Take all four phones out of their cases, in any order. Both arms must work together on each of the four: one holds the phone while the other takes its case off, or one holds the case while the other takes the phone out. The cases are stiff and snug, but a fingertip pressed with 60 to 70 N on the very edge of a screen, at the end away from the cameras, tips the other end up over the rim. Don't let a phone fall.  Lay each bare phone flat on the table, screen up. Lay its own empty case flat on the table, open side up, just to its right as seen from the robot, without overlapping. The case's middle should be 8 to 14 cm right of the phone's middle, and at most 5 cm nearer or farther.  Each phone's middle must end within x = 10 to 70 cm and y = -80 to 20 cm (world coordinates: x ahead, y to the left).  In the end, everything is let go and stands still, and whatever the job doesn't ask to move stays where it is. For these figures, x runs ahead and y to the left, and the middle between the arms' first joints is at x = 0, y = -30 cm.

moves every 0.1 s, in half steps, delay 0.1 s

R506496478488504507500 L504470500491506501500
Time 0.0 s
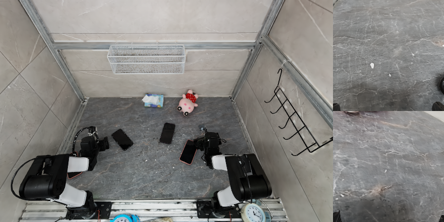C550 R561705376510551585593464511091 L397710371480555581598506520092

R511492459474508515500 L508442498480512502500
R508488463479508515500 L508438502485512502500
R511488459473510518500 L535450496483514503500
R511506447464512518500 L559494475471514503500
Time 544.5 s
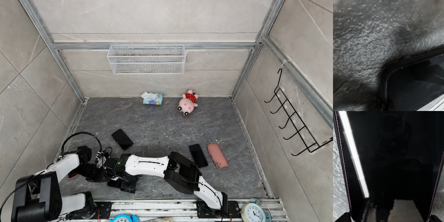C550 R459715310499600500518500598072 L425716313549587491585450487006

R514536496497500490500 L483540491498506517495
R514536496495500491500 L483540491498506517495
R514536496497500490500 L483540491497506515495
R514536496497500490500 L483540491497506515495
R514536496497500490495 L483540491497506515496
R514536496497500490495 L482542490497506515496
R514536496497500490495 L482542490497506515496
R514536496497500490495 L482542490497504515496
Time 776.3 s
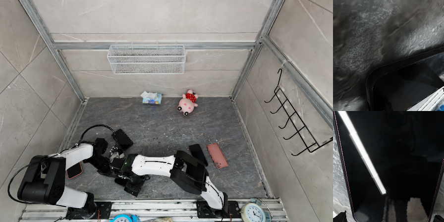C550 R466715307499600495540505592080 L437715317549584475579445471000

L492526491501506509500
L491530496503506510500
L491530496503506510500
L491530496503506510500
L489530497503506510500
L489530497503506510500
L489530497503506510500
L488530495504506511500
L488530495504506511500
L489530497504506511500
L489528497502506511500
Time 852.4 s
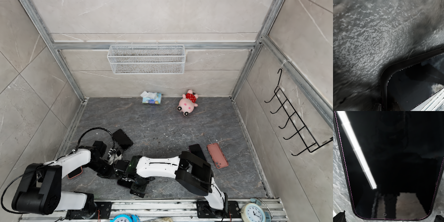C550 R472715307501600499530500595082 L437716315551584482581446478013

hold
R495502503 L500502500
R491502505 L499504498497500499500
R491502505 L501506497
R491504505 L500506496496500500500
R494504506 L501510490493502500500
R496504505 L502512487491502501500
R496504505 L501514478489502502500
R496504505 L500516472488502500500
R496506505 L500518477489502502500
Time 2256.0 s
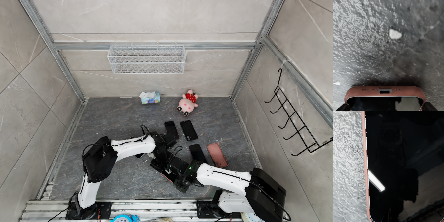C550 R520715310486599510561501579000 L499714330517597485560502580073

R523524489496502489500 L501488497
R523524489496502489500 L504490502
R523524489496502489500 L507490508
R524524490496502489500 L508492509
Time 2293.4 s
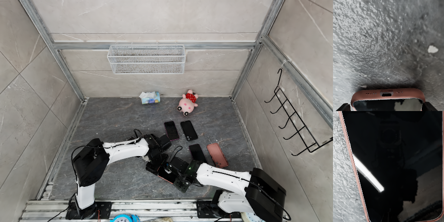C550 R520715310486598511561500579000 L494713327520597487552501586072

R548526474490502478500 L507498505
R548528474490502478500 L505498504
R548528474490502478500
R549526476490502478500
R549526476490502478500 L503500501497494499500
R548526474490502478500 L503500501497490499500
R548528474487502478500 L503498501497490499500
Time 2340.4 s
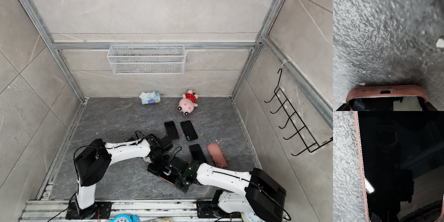C550 R520715310486598511550498587000 L496714326520597486549502587073

R547530477491496477500 L497510499
R547530477491498477500 L496510498
R547530477491498477500 L496510498
R550530478491498477500 L496510498
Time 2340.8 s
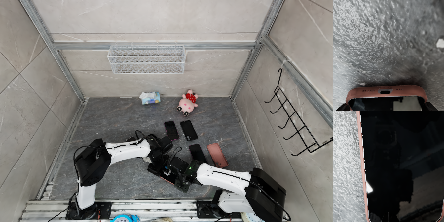C550 R520715310486598511548498587000 L496714326520597486549502587073

R548530479491500477500 L496510498
R549528473489500477500 L497510499
R552524470489498477500 L497510499
R553522467486498476500 L496510498
R553520464484498477500 L496510498
R556522465483500475500 L496510498
R555522463483500475500 L496510498
R556524465484500472500 L497510499
R556524465484500472500 L497510499
R556524465485500474500 L496510498
R554522466485500474500 L496510498
R556524465483500475500 L497510499
R556524465483500475500 L496510498
R556522465483500475500 L496510498
R561524462484500472500 L497510499
R566524459482500469500 L497510499
R572524456481500467500 L497510499
R575524454480500465500 L496510498
R575524454480500465500 L496510498
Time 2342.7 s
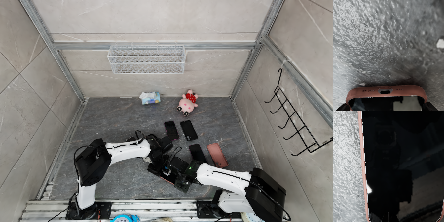C550 R520715310486598511548498588000 L496714326520597486549502587073

R575524454480500465500 L497510499
R573524455480500465500 L496510498
R572524456481500467500 L497510499
R572524456481500467500 L497510499
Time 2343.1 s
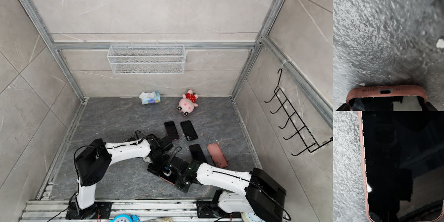C550 R520715310487599510548498588000 L496714326520597486549502587073

R570524457481500467500 L497510499
R570524457481500467500 L497510499
R570524457481500467500 L496510498
R569526460482500469500 L496510498
R567528461483500471500 L496510498
R567530463483500471500 L496510498
R565534464485500470500 L497510499
R564534463485500470500 L497510499
R562532464486500471500 L496510498
R563530465487500473500 L496510498
R563530465487502473500 L497510499
R563530465486502471500 L497510499
R563532465486500471500 L497510499
R563530465486502471500 L496510498
R563530465487502473500 L497510499
R566534462484500472500 L497510499
R568538458483500471500 L496510498
R570540454482500469500 L497510499
R572542453479500468500 L496510498
R575546449478500466500 L497510499
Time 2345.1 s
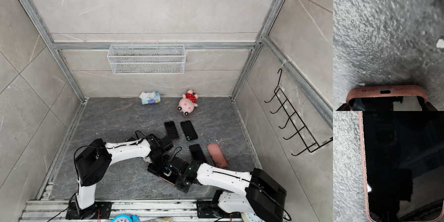C550 R520715310487599510548498588000 L496714326520597486549502587073

R575546449476500467500 L497510499
R575546449478500466500 L496510498
R576544451478500466500 L497510499
R575544449478500466500 L496510498
R576544451478500466500 L496510498
R576544451478500466500 L497510499
R576544451478500466500 L496510498
R575544449478500466500 L497510499
R575544449478500466500 L497510499
R576548448478500466500 L497510499
R578552447477500465500 L497510499
R580554446475500466500 L496510498
R582558445475502466500 L497510499
R582558445475500466500 L497510499
R581558444475500466500 L496510498
R581558444475500466500 L496510498
R581558444475500466500 L496510498
R581558444475500466500 L496510498
R581558444475500466500 L497510499
R581558444475500466500 L496510498
R581558444475500466500 L496510498
R573552450479500468500 L496510498
R564546455481500472500 L496510498
R557540462483500475500 L497510499
R549534469487500478500 L497510499
R541528476489500481500 L496510498
R533524481491500484500 L496510498
R538526478490500483500 L496510498
R539528475490500483500 L496510498
R539528475490500483500 L497510499
R539528475490500483500 L496510498
R539528475489500481500 L496510498
R539528475490500483500 L496510498
R539528475490502483500 L496510498
R540528477489502481500 L496510498
R540528477489502481500 L498502501500500500500
R540528477490500483500 L501494502502500499500
R539528475490500483500 L501486502502500496500
R539528475489500481500 L504478502504500495500
R539528475489500481500 L504478502504500495500
R540528477490502483500 L504478502504500495500
R540528477490502483500 L504480502504500495500
R540528477489502481500 L504480502504500495500
R539528475489500481500 L504480502504500495500
R539528475489500481500 L502482503504500495500
R539528475490502483500 L502484503
R540528477490502483500 L499492503
R540528477490502483500
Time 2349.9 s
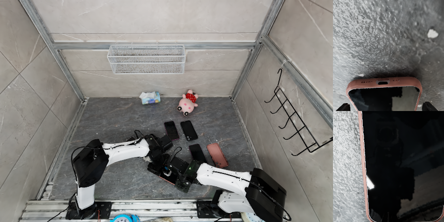C550 R520715310487599510548498588000 L496711326522597488549499587073

R540528477490500483500 L497504499
R539528475490500483500
R539528475490500483500
R539528475489500481500 L491498505491500489500
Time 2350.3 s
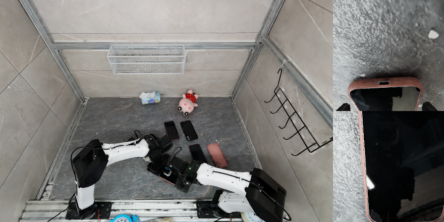C550 R520715310487599510548498588000 L496712326522597488549500587073

R540528477489502481500 L484492509483500480500
R540528477490502483500 L480488509477500469500
R540528477490502483500 L483482515473500462500
R539528475490500483500 L497482506487516466500
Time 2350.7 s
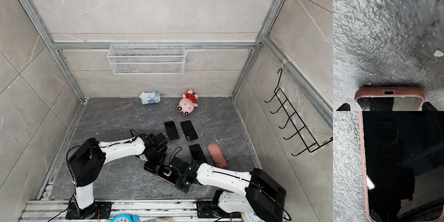C550 R520715310487599510547498588000 L491712328530593481547503588073

R539528475490500483500 L509486499499532470500
R539528475489500481500 L513488495510542473460
R540528477490502483500 L510490494514548476460
R540528477490502483500 L507492496516548477460
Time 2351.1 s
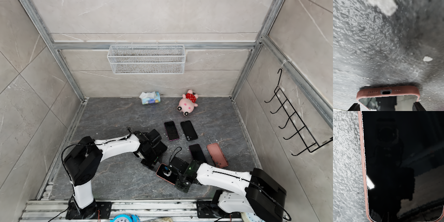C550 R520715310487599510547498588000 L490711328537590477559496580033

R540528477490502483500 L508492498517550478479
R539528475490500483500 L504494500519548477488
R539528475490500483500 L504494502519548477500
R539528475489500481500 L502494503520548479500
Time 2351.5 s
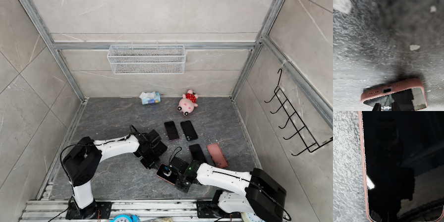C550 R520715310487599510547498588000 L490711328538589476574486566013

R540528477490502483500 L504492507520548479500
R540528477490502483500 L506492506520548479500
R540528477490502483500 L503494505519548477500
R539528475489500481500 L502494503519548477500
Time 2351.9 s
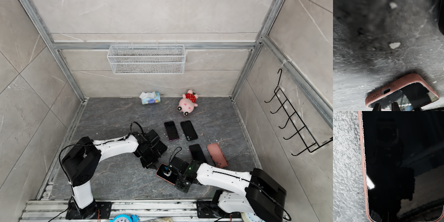C550 R520715310487599510547498588000 L489711328539589476585475546013

R539528475489500481500 L502494503521548476500
R539528475490500483500 L505492504522548478500
R540528477490502483500 L506492506522548478500
R540528477490502483500 L507492508521548476500
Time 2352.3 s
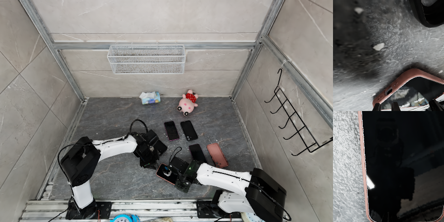C550 R520715310487599510547498588000 L488712328540588475591466524013

R540528477490502483500 L504492507521548476500
R539528475490500483500 L504492507521550476500
R539528475490500483500 L505492504521550476500
R539528475490500483500 L505492504521550476500
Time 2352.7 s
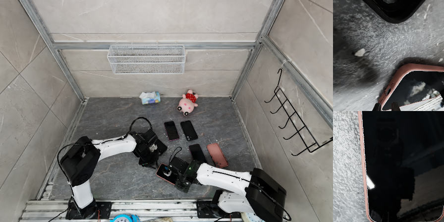C550 R520715310487599510547498588000 L487712328541588474591458500012

R540528477489502481500 L505492504521548476500
R540528477489502481500 L503494505522548478500
R540528477490502483500 L503494505522548478500
R539528475490500483500 L510496501515536482500
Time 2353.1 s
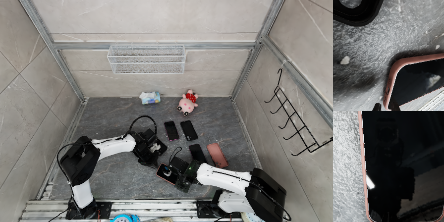C550 R520715310487599510547498588000 L487712329541587474583452473012

R539528475489500481500 L515500498510524485500
R539528475489500481500 L519504496505514488500
R540528477490502483500 L519506496501508490500
R540528477490502483500 L518504499499506491500
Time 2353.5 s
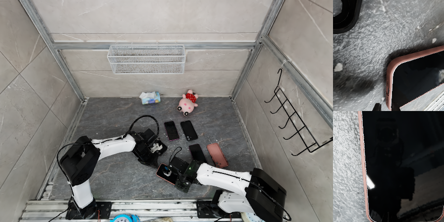C550 R520715310487599510547498588000 L487712329542587474580451464012

R540528477490502483500 L518502499499506491500
R539528475490500483500 L515502498498504492500
R539528475490500483500 L515502498498504492500
R539528475490500483500 L514502496498504492500
R540528477490502483500 L512502497498504492500
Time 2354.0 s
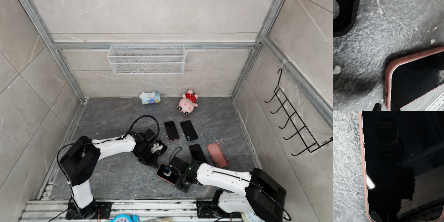C550 R520715310487599510547498588000 L487712329543587474579450464012

R540528477489502481500 L511504498497504495500
R540528477490502483500 L508506498
R539528475490500483500 L503506498
R539528475490500483500 L503504501
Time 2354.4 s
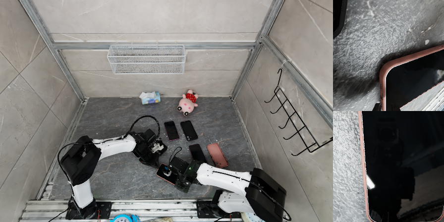C550 R520715310487599510547498588000 L488712329545585473577448463012

R539528475490500483500
R539528475489502481500 L502498503
R540528477489502481500
R540528477490502483500
R540528477490500483500 L502498503
R539528475490500483500 L502498503
R539528475489500481500 L502496503
R539528475490500483500 L501496502
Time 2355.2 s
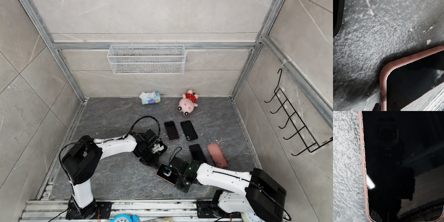C550 R520715310487599510547498588000 L489713329545585472577448463012

R540528477490502483500
R540528477490502483500
R540528477490502483500
R534522478491500484500
R528518481492500486500
R523514484493500488500
R519510489494500490500
R514504492496500493500
R510502494497500495500
R512504493496500493500
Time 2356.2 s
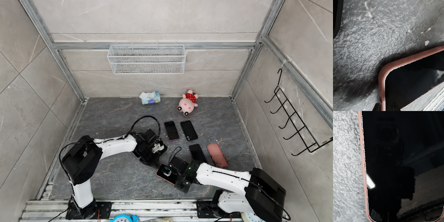C550 R520715310487599510547498588000 L489713329545585472577448463012

R512504493496500493500
R512504493496500493500
R512504493496500493500
R512504493496500493500
R512504493496500493500
R512504493496500493500
R512504493496500493500
R510494494497500495500
R509484495
R509476495497500495540
R507468496498500497540
R504472502497500495540
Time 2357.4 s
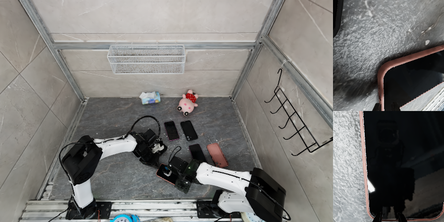C550 R521714309489599508547498588039 L489713329545585472577448463012

R499476510495500491540
R499484514491500489540
R502492515489500485521
R504492514489500485505
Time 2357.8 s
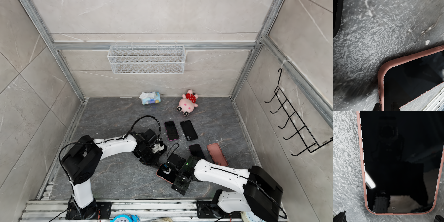C550 R521712312494600506548498588085 L489713329545585472577448463012

R502490511488500488500
R502490511488500488500
R502490511488500488500
R503492505489500490486
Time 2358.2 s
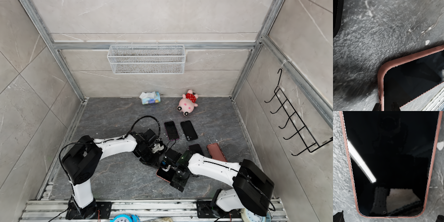C550 R520712314498600502548499588085 L489713329545585472577448463012

R504492500493500492486
R506492494495498496491
R504492495
R502492496
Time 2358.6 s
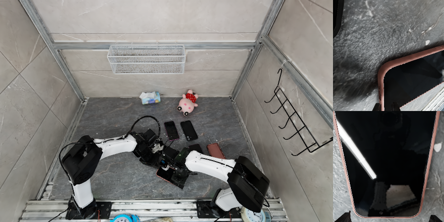C550 R520712315501600500548500588072 L489713329544585472577448463012

R502492496
R501494497
R501496497
hold
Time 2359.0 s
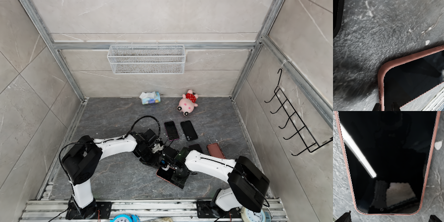C550 R520711315502600499547500588071 L489712329545585472577448463012

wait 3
R497506499
R497512499
R496518498
R498522497
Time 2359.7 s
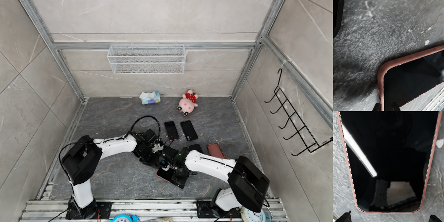C550 R521711314502600498547500588071 L489712329545585472577448463012

R500520496
R503520494
R504520495
R506520494
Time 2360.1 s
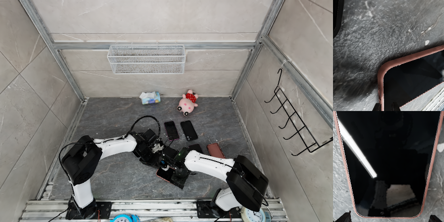C550 R520712315502600499547500588071 L489712329545585472577448463012

R504520495
R504516495
R506514494
R506514494
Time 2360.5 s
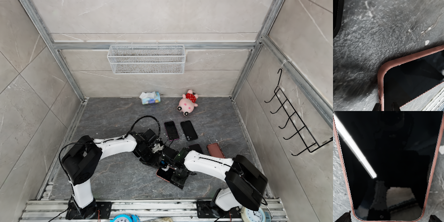C550 R520713315502600499547500588071 L489712329545585472577448463012

R508514493
R504510495
R502506499
hold
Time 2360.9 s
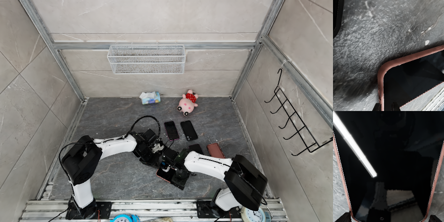C550 R521715314503600498547500588071 L489712329545585472577448463012

hold
hold
hold
hold
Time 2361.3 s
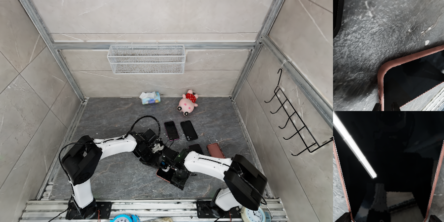C550 R520715314502600499547500588071 L489712329545585472577448463012

R496500498
R492500498
R492500498
R492498498
R492498498
R492498498
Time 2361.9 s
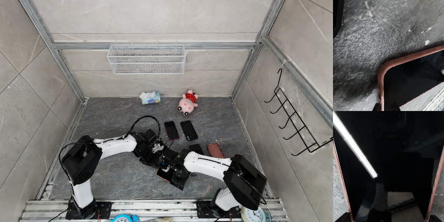C550 R520715314503600499548500588071 L489712329545585472577448463012

R490498499
R491498501
R493498500
R495498499
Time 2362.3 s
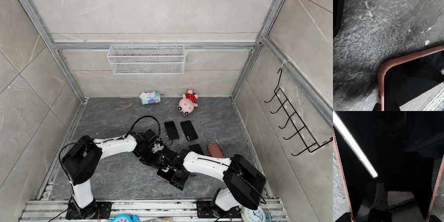C550 R520715314503600499548500588071 L489712329545585472577448463012

R496498500
R496498500
hold
R499496505
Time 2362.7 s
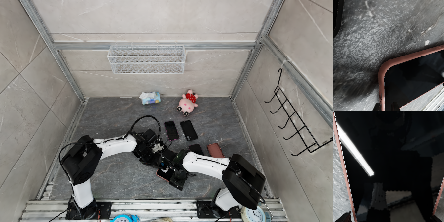C550 R519715314502600498547501588071 L489712329545585472577448463012

R499496505
R499496505
R499496505
R500496504
R500498504
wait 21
R503500501
hold
hold
hold
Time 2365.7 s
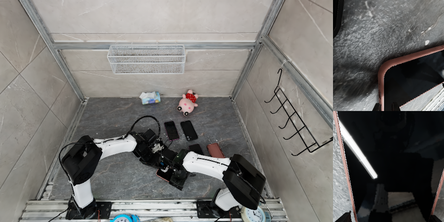C550 R519715314502600498548501588071 L489712329545585472577448463012

hold
hold
hold
hold
hold
hold
hold
hold
R500500500500502500500
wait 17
R500500500
hold
hold
hold
hold
hold
R501500502
hold
hold
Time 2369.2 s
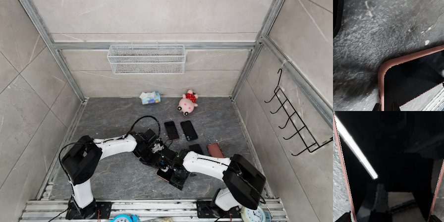C550 R519715314502600498549501587071 L489712329545585472577448463012

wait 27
R501500502
hold
hold
hold
hold
hold
hold
R500500500500502500500
hold
hold
hold
hold
R500502500
R500504500
R500506500
R502506499
R503510498
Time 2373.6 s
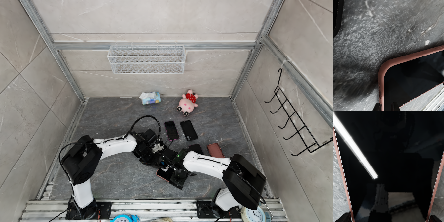C550 R519715315501600498548501588071 L489712329545585472577448463012

R505514497498502497500
R506518494
R508522493495502496500
R508522493495502496500
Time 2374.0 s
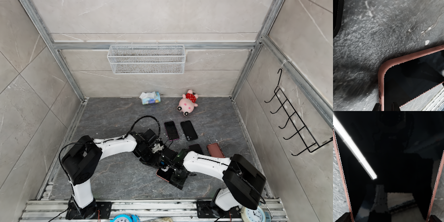C550 R519715315501600499548501587071 L489712329545585472577448463012

R508520493495502496500
R508520493497500495500
R508520493497500495500
R508520493497500495500
R508520493497500495500
R508520493497500495500
R508520493497500495500
R508518493
R507514496
R507512496
R505510497498500497500
R505506497
R503504498
R503496498
R503490498
R502490499
R500490500
R498492501
R498492501
R498492501
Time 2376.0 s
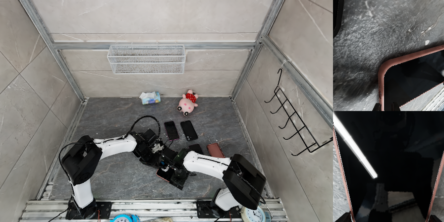C550 R520715314502600498549501587071 L489712329545585472577448463012

R497492502
R497494502
R498496501
hold
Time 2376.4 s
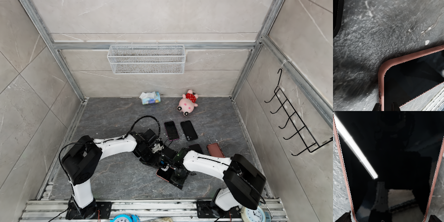C550 R519714315502600498549501587071 L489712329545585472577448463012

R500500496
R497500495
R498504497
R499506498
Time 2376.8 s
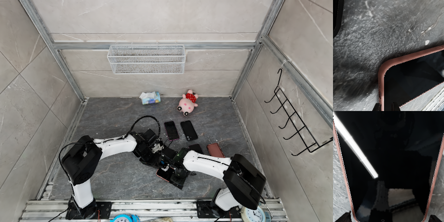C550 R519714315502600498549501587071 L489712329545585472577448463012

R500508500
R500508500
R500508500
R500508500
R500508500
R500508500
R503508498
R502506496
